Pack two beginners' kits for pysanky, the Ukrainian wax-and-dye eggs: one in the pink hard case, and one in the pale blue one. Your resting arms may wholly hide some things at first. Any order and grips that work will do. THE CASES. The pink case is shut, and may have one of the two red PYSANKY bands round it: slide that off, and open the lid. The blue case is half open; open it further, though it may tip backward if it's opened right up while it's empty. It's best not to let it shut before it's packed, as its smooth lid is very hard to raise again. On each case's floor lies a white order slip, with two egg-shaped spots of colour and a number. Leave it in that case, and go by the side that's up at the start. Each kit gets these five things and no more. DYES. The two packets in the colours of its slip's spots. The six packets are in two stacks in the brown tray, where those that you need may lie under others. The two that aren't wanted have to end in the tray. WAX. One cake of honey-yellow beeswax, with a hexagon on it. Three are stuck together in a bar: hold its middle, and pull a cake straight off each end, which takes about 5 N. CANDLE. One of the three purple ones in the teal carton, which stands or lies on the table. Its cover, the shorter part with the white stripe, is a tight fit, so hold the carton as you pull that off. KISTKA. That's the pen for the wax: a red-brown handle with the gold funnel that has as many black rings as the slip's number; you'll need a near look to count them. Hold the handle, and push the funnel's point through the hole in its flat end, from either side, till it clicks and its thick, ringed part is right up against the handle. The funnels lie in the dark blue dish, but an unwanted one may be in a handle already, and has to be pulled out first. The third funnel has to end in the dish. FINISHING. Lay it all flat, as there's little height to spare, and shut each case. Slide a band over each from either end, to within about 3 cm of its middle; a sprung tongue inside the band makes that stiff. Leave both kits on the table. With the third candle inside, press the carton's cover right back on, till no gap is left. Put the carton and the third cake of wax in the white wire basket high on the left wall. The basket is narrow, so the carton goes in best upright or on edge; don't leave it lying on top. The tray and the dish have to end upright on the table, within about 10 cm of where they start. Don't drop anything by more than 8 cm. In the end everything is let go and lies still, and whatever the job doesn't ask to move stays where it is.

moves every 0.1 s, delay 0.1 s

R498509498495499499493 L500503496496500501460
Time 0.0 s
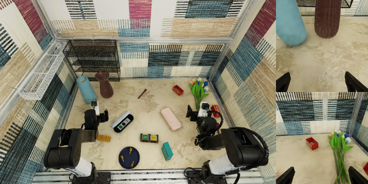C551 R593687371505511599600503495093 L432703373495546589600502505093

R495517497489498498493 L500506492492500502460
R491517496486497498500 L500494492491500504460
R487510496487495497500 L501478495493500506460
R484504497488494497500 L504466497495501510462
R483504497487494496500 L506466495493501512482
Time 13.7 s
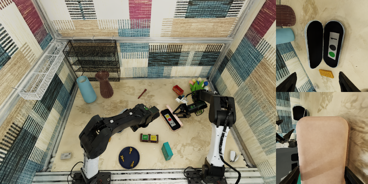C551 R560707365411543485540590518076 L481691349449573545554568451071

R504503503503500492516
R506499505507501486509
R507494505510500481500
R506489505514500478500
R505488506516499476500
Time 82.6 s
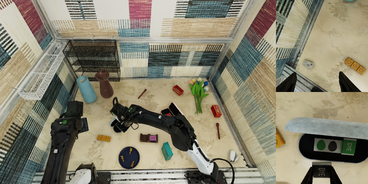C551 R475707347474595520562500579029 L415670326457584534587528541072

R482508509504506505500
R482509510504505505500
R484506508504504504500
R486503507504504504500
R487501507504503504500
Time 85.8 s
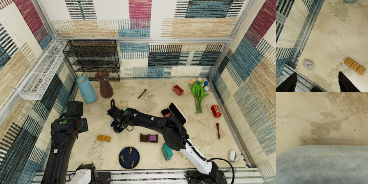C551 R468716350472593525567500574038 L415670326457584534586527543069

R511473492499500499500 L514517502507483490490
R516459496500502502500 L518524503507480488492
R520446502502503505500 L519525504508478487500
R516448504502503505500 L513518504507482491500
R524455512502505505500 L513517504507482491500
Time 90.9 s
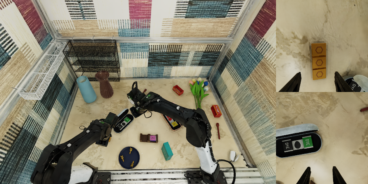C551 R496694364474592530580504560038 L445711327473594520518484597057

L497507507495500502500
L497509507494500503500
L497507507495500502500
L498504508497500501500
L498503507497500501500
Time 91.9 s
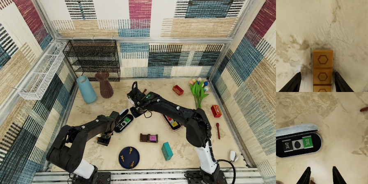C551 R496694364474592530580504560038 L444718328466594505516501599057

L499499506
L499498505
L499498505
L499498505
L499498505
L500499505
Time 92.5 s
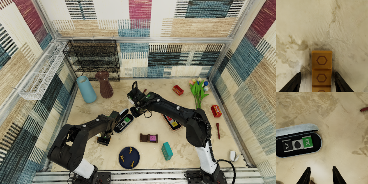C551 R496694364474592529580504560038 L443718328466594504516501599057

L500499504
L500500502
hold
hold
hold
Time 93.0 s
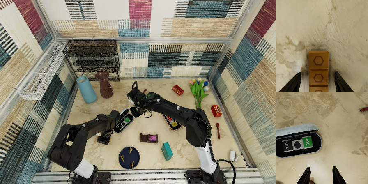C551 R496694364474592529580504560038 L443718329467594505517501599057

L500500500499499500460
L500500500499499500460
L500500500500499500463
L500500498500500501470
L500500498500500501470
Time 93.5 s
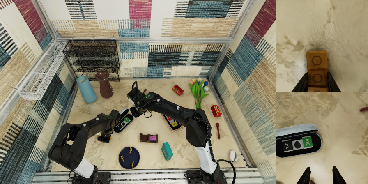C551 R496694364474592529580504560038 L444718330467594505517501599031

L500500498500500501470
L498495494497500501490
L496490489495500502490
L497477490496501501490
L499466494
L503456501504503497490
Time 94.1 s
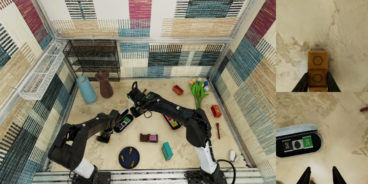C551 R496694364474592529580504560038 L443715328466594502517504599031

L506453505507504494490
L506458504507505494490
L507467505507506494490
L508474506507506494490
L509478507508507493490
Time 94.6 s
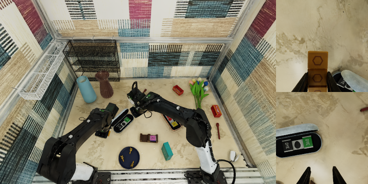C551 R496694364474592529580504560038 L445700332473595513520492598031

L511477510510507493490
L515475516515508490490
L520474522519510487490
L524476527522512485490
L526479529523512485490
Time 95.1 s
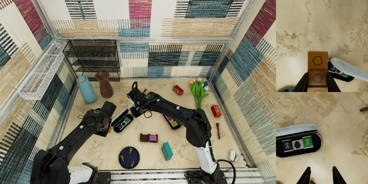C551 R496694364474592529580504560038 L449692335485595528525477594031

R496498501499502505512 L526484528523513485490
R493495502498503510512 L526485529524513484490
R494491502497506515507 L527483531526513484490
R496484504496508520500 L528480533527513483490
R498474505496509524500 L530478534528513483490
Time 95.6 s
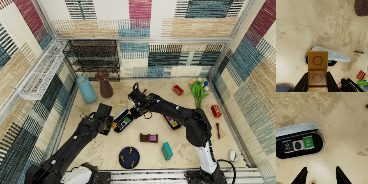C551 R496699363470592526582510557050 L457690341506587549530452582031

R497461506497510527500 L530476534529513483490
R495454507498509530500 L529474533529513483490
R493454506497508530500 L528472533530513483490
R494457505496507530500 L527470532530512484490
R494459504495507530500 L527468531530512484490
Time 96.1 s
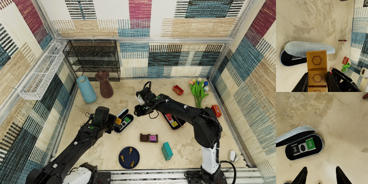C551 R499696365452585523583535543050 L464690349527571565528430566031

R495459503495506530500 L527465529530512485490
R495457504496505530500 L526465529529511486490
R495454504496504531500 L525466526528511486490
R496453504497503531500 L523466525528510486490
R497453503496501531500 L522464523528510487490
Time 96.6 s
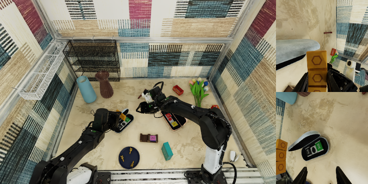C551 R502693366433571521574562527050 L472689356544552574522415547031

R497452503497500531500 L521462522528510487490
R498451502497498531500 L521459520527509486490
R499450501497497530500 L520459519527509486490
R501449500497495530500 L521458517526509486490
R502448499497494530500 L521458516526509486490
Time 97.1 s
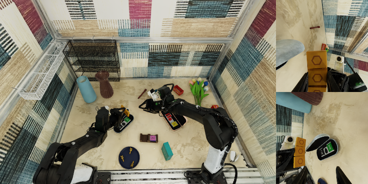C551 R505689368416551518553584514050 L478687363555533577514406530031

R504449498497492529500 L522456516526510485490
R505449497497490528500 L524454517526510485490
R506452498497488526500 L525452518526510486490
R506459499497487524500 L525447518526509486490
R504471497498489517500 L520449512524507489490
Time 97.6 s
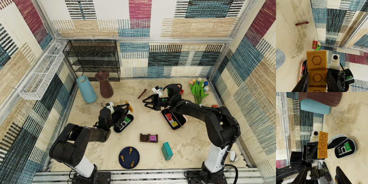C551 R509678371403524511525597507050 L485686371563516576504402517031

R498481497497490513500 L519455507521507490490
R494484498498491511500 L517461505518507491490
R493486498499493509500 L514466503516506493490
R491487498501494506500 L511469500514505494490
R490483497504496505500 L509471498513504495490
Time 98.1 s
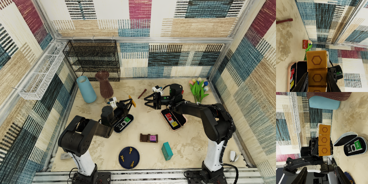C551 R509677372401512503512599499050 L489680375567503574497400506031

R487482497505496504500 L508473498512504496490
R485484497506496503500 L508475499511504496490
R487486498505497503500 L508476498511504496490
R488486499505498503500 L508477498510504496490
R489486499505498503500 L507477497510503496490
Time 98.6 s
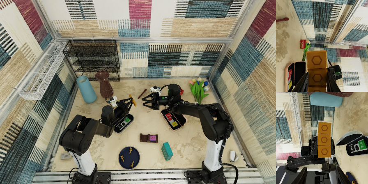C551 R507676371400510500510600499050 L490679376568500573496400504031

R490486500505498502500 L506477496510503496490
R492486501505499502500 L506477496510503497490
R494486502505499502500 L506477497510503497490
R495488502505500502500 L505479497509503497490
R495488502505500502500 L504482498508502498490
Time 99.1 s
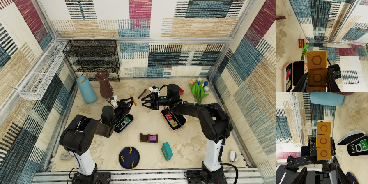C551 R505675370400509499509600499050 L491677376569497572495400501031

R495488502505500502500 L502488498506501498490
R496488502505499502500 L501493499503500499490
R497490501504499502500 L500497499
R499494500
hold
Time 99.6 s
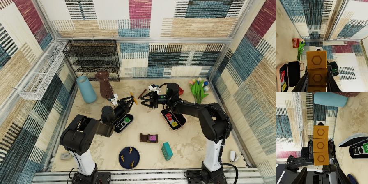C551 R504673371400508499508600503050 L492673375570491571493400495031

hold
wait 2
R497502498
R494502498500498500500
R490503498500497500500
R487504499500497500500
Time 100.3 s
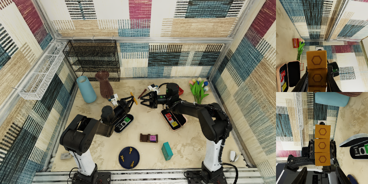C551 R503672370400507498507600504050 L492673375570491571493400495031

R489504499
R491503499500498500500
R492502500501498500500
R491501502
R492502501
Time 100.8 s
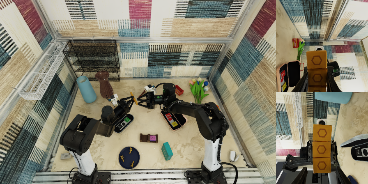C551 R499673369400507495507600505050 L492673375570492571493400495031

R493503501500498500500
R494503501
R496503503
R498502501
R499502501
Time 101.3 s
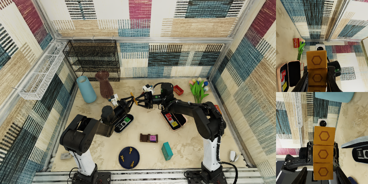C551 R496673369400507493506600506050 L492673375570492571493400496031

R499502501
R499502501
R499502501
R500502501
R500502500
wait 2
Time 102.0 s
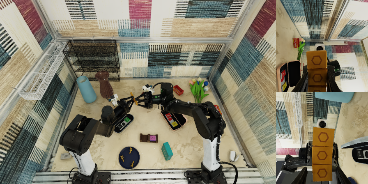C551 R496673370400507493506600506050 L492673375570492571493400496031

hold
R500501500500500500460
R500501500500500500460
R500501500500500500469
R500501500500500500470
R500501500500500500470
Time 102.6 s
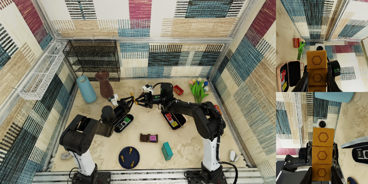C551 R496673370400507493506600506031 L492673375570492571493400496031

hold
R500501498500499500490 L498500502500499500490
R500500495500497500490 L496499504501498500490
R500501491499496500490 L492499507501495499490
R500501488498494500490 L488499510500494499490
R500501488498494500490 L489499510500494499490
R500501485498493500490 L487499511500493499490
R500501483498492500490 L485498513500491499490
R500501481497491500490 L483498515500490499490
R500502479497490500490 L481498516501489499490
R500502478497489500490 L479497518501488499490
R500502477497489500490 L478497518501488499490
R500502476496488500490 L477497519501487499490
R500502476496488500490 L478497519501487499490
R500502476496489500490 L478497519501487499490
R500502476496488500490 L478497519501487499490
R500502476496488500490 L478498519500487499490
R500502476496488500490 L478497519501487499490
R500502477496489500490 L479497518501488499490
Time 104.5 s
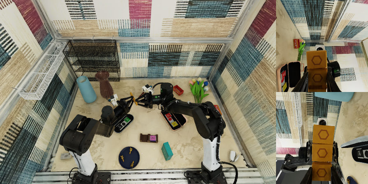C551 R496674367401507489506600505031 L489673377566492575493400496031

R502501490499496500490 L495499507500497500490
R504500503 L507503498500503500490
R504497509502505500490 L510505495499505501490
R503496509503505500490 L509505495499505501490
R502496508502505500490 L508503495499504501490
